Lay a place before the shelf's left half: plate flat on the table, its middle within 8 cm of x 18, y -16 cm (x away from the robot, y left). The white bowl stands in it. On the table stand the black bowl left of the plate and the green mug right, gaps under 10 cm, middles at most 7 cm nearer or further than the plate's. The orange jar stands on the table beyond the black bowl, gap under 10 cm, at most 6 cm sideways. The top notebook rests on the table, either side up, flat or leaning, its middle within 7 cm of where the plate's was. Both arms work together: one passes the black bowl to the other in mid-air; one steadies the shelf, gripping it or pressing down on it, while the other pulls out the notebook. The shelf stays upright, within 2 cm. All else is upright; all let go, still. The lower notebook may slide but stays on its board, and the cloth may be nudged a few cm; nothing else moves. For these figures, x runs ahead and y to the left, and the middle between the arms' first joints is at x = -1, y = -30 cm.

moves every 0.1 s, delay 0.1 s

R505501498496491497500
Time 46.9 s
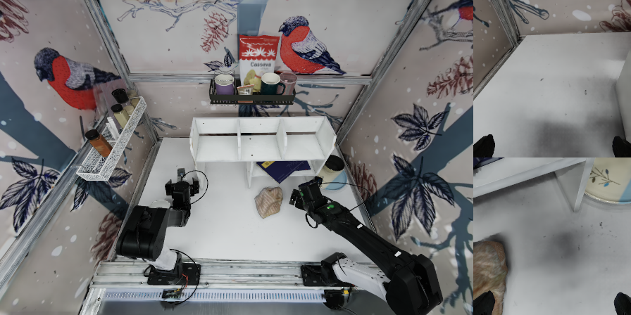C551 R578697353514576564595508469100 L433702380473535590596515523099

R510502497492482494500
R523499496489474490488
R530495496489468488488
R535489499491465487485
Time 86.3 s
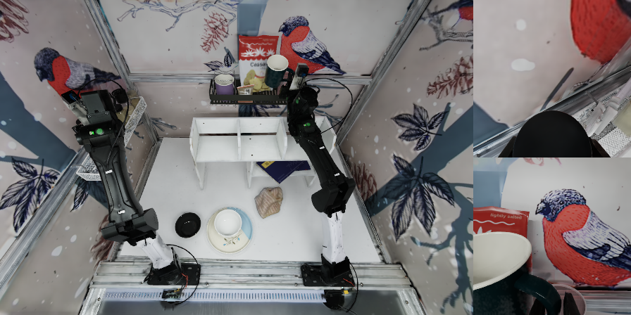C551 R556595437501468595600500499013 L378608371421540545550501586052

R497516509496500499490 L500502501
R498512507497500499490 L500502501
R500506503 L500502501
R500498499 L501502501
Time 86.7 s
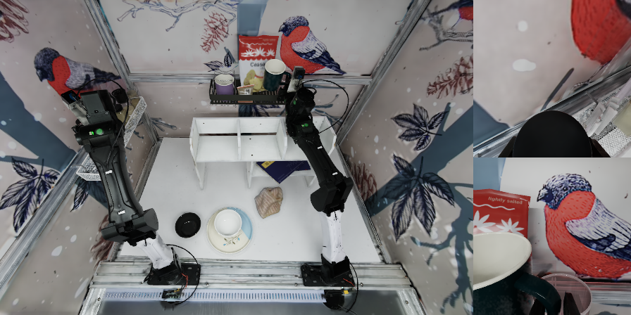C551 R555601440500473596600498499013 L378608370421540545550501586052

R501493496 L501502501
R501491496 L500502501
R502492496 L500502501
R502492496 L500502501
R502492496 L501502501
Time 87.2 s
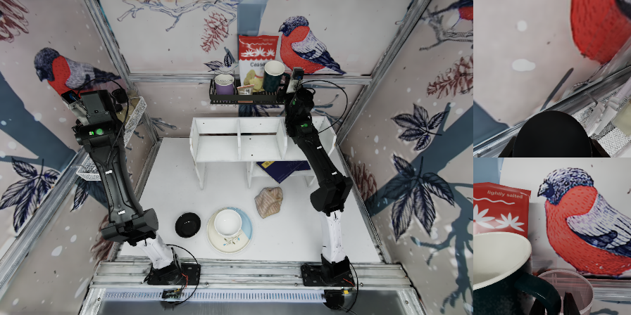C551 R555601440500473596600498499013 L378608371421540546550501586052

R501492496 L500502501
R501492496
R501492496
R501493496
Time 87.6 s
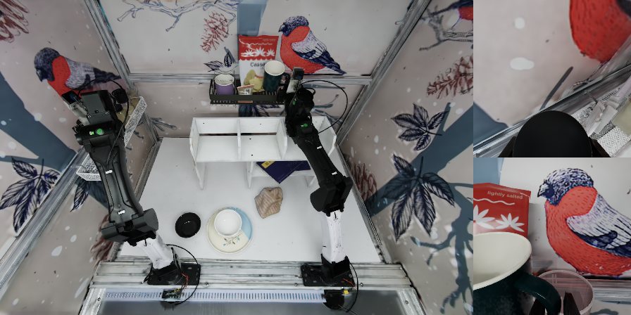C551 R555601440500473596600499499013 L378608371421541546551501586052

R501493497
R501494497
R501495497
R501495497
R504491490503501501490 L514500494500498500490
R506487482504501502490 L527500487500496500490
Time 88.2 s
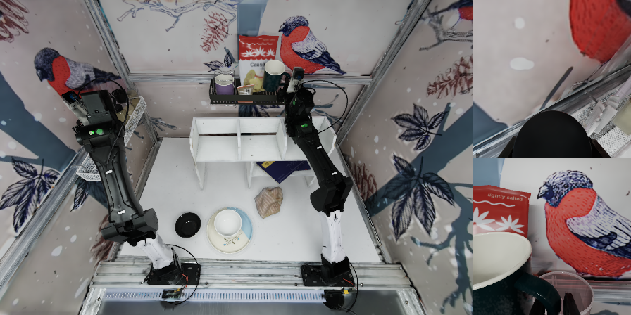C551 R555600440501472596600499499013 L378609371421541546551502586052

R510485464504500501490 L551499486502501501490
R513479447504499502490 L565497484503506501490
R507479430503491500490 L565503488504514501490
R498478420503482500490 L558508494505519501490
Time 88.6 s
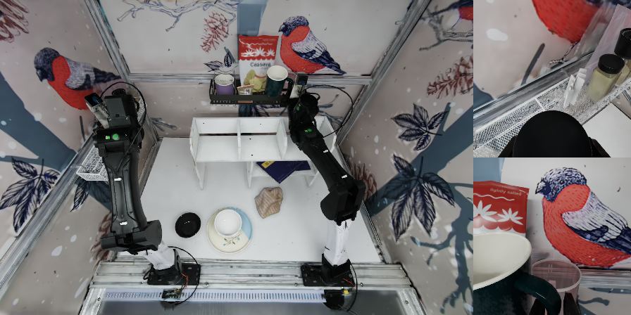C551 R558601428499475597600498500013 L401609369428540557562500578052

R485488413501469499490 L546530498502520501490
R475500413498459499490 L542543505500521500490
R472513416495455498490 L540555509499522500490
R474523419493455497490 L540559511500523500490
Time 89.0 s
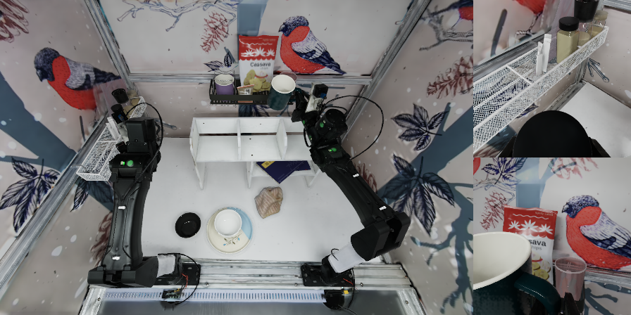C551 R555594397468472590595495532013 L415624365442542570577501564052

R475537423491458496490 L540559509502523500490
R475547425490459494490 L541556507504524500490
R477560432490463492490 L542553507505524500490
R480567439491466490490 L542552507506525500490
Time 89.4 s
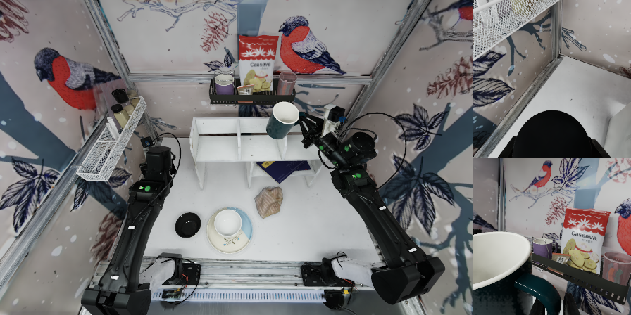C551 R551602370435476572575492565013 L427649363460546579590502544052

R482577450492469488490 L542553507506525500490
R483581457493472486490 L542553506506525499490
R485586465494474485490 L542552505506525499490
R487588468495476485490 L543551504506525498490
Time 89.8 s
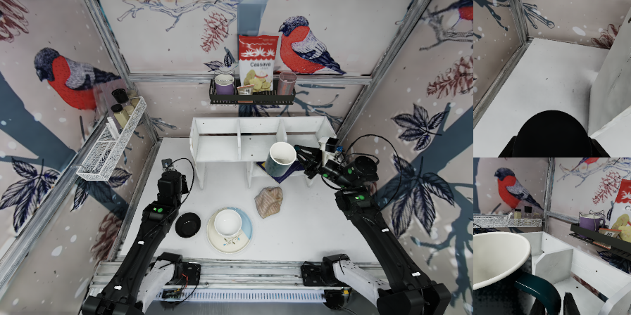C551 R547624355415489552553488584013 L439673361481548586598501521052

R490588471496477487490 L539546504507522498490
R491588472495478488490 L534541505508520498490
R492587473495479490490 L523534508510513498490
R492586473494480492490 L514531512511507498490
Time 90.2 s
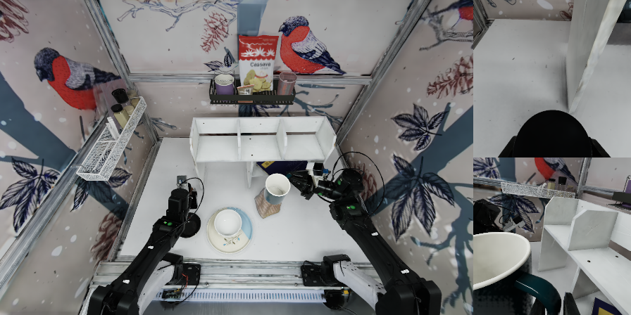C551 R545649346406501533533485593013 L448694359498548588600500502052

R493590475492482493490 L507530508505503499490
R494591475492483494490 L504528502500502501490
R495589478496486494490 L503509503501502500517
R495588480500488494490 L503501504502502500517
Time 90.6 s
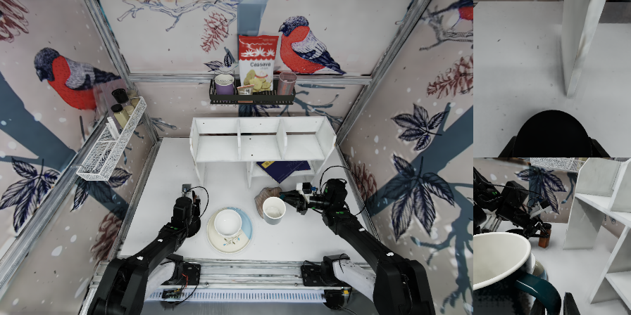C551 R543679339402511517516489598013 L449704359500547588600499501061

R494575486501492496490 L502503502500501501513
R493561492501495498490 L502508499497501501500
R492547491500496500490 L499514487491501503500
R492540490498496500490 L496517477487500504500
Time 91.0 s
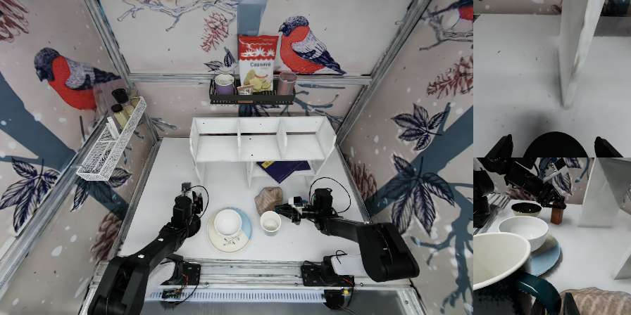C551 R542697337402513513512489599013 L449702360500545589600499500068

R498533489494497500490 L496507468487500504500
R504529489491498499490 L495498463487499504500
R505521489491499499520 L496489472490498503500
R504518488490499499520 L496482483493497503500
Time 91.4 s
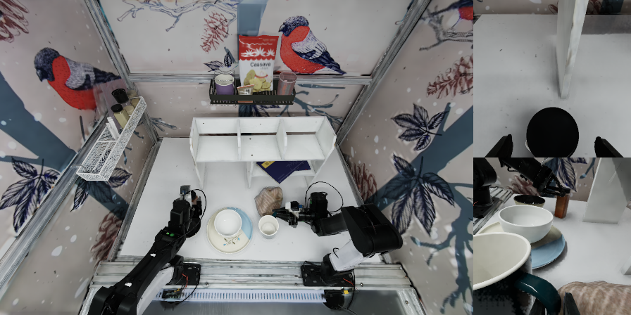C551 R541702337402513512510487599016 L450695352502544590600499498068

R505519485487498499516 L497474497495496502495
R507519480484497499500 L498468506496496502495
R510515478483497499500 L502454515498496502490
R513508477484496500500 L505446519498497502493
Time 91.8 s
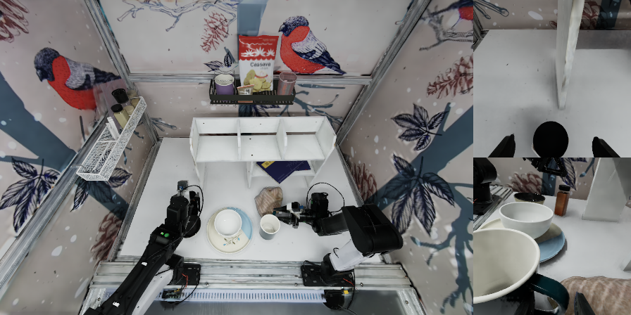C551 R544703336402515512510489599031 L451678356500541591600500500059

R514501479486496501500 L508442521498497502490
R514499478486496501500 L507441520498497502493
R513500478487497500500 L506443518498496502500
R513499479488498500500 L505446517498495503500
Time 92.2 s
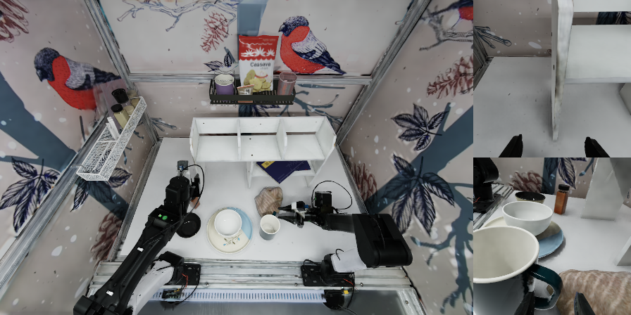C551 R548700336402516512510487599031 L455657364500537593600500500051

R512500489493501495500 L505454514498496502500
R511501498497504490500 L505459513500497500500
R512500509506510481500 L502481507498498501500
R515501519512515474500 L500498502496498501500
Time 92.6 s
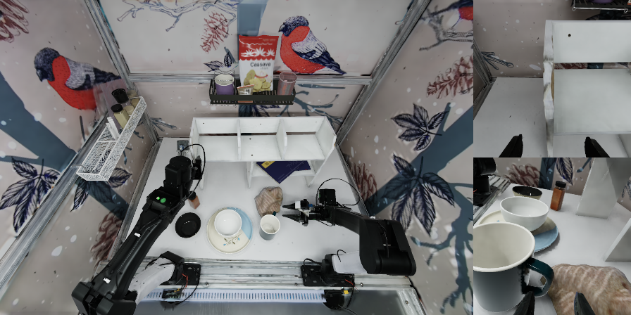C551 R552697338404523518512476596031 L458639369499531595600499501051

R516499525517519471505 L498510499494498502500
R516501529518521470505 L498510499494498502500
R514502530518523471505 L498509500495498501500
R514502531519525472500 L499508500495498501500
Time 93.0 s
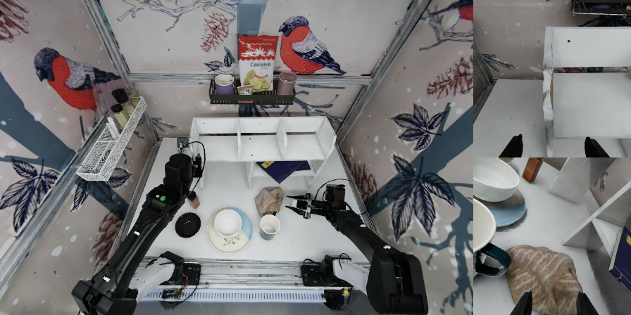C551 R556690348419538545516441579037 L458640369498533595600500502051

R516502531520528473500 L499506500496499501500
R518503531521531473500 L499503499
R520503528521532475500
R522500527522533475500
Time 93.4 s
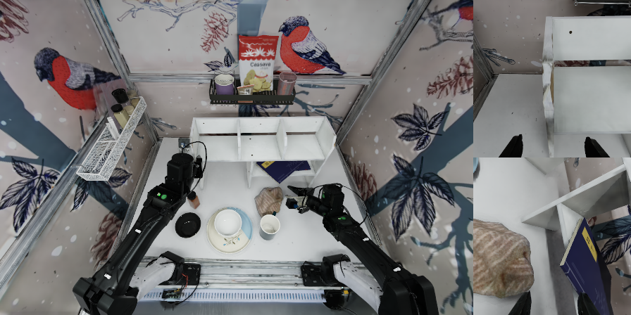C551 R556683356442537573514417554038 L458642369497536593600501503051

R528493526524537474500 L499498500
R532486525527540473500 L500498501
R520497517519530477500 L500498501
R507513510510520480500
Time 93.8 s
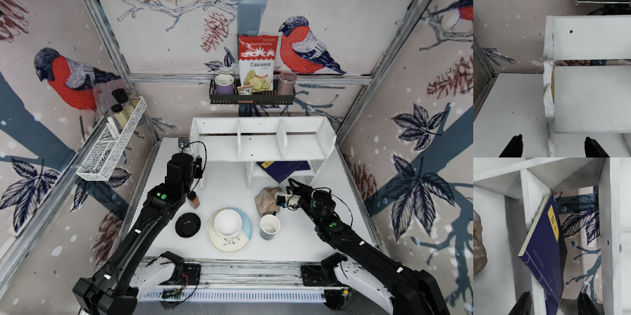C551 R558676362471521593506403524038 L458642369497536593600501503051

R505520505502512485500
R506520502499508489500
R509518501497507493500
R506519499496504494500
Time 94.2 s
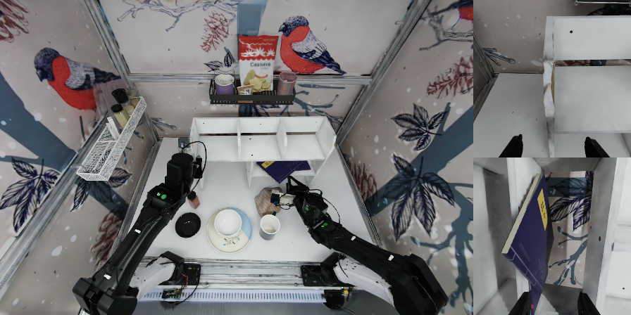C551 R559676364481517597500402517038 L458642369497536593600501503051

R503522498494503494500
R502523498494502494500
R501522498494501495500
R502517498495501496500
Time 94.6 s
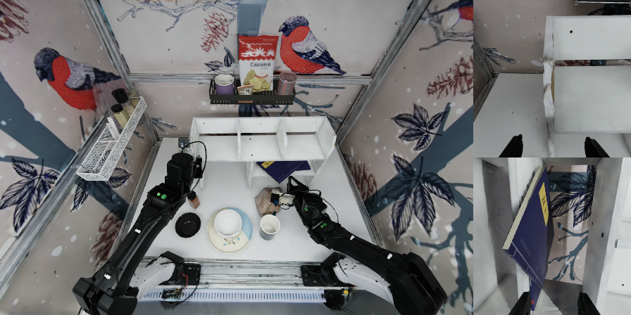C551 R559679364484520597497402520038 L458642369497536593600501503051

R501509499497500498500
R500504499
R499502499
R499502500
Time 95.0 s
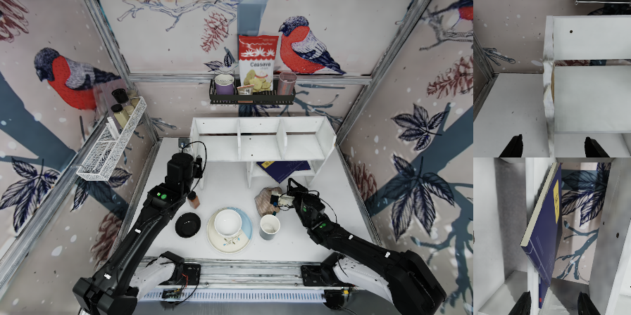C551 R560681363485522596495403522038 L458642369497536593600501503051

hold
hold
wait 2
R499496502504500502500 L500500515502502499500
R498493503507500503500 L500501530504503499500
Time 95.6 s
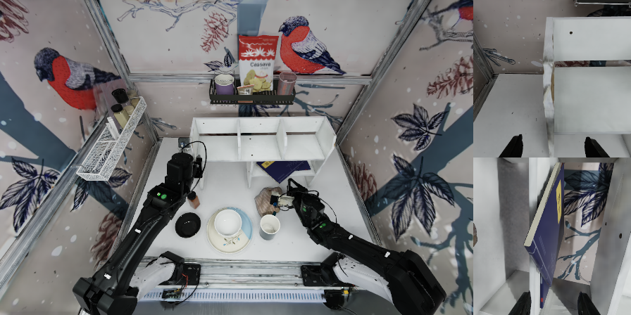C551 R560681364485523596495403522038 L458642369497535593600501503051

R498492505510500504500 L498506540503502499500
R497489506512500505500 L497509542
R497487507515500506500 L497508532501501500500
R498485507518500506500 L496506523500501501500
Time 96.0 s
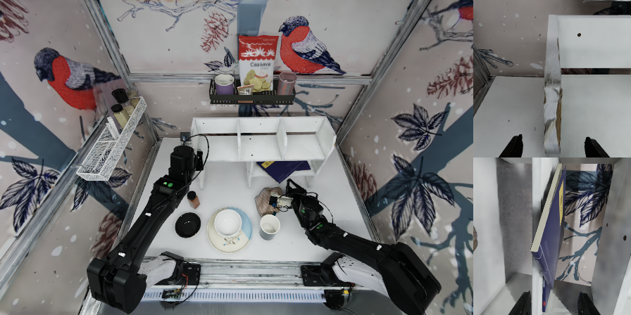C551 R559684365484518597496402517038 L456647382497537593600500504051

R499486507519500506500 L498501511501501501491
R499485507519500507500 L498498505501501501491
R499485509517500507495 L499498502501501501482
R498486510516500506495 L498499501500501501482
